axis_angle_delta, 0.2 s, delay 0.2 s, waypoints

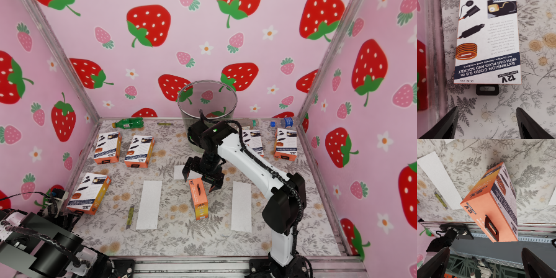R 232 -25 214, -19 32 -93, -30 -92 -26, 89. L 171 474 77, 56 -10 -82, -17 -99 0, 72. Camera -116 -57 885, 63 0 -77, -1 -100 0

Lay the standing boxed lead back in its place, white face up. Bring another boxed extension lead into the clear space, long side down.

right position: 0.6 0.7 1.6; rotation: 0.43 0.55 -0.71 36.1; gripper: 8.8
left position: 0.0 0.0 0.0; rotation: 0.18 0.83 0.52 0.3; gripper: 7.2
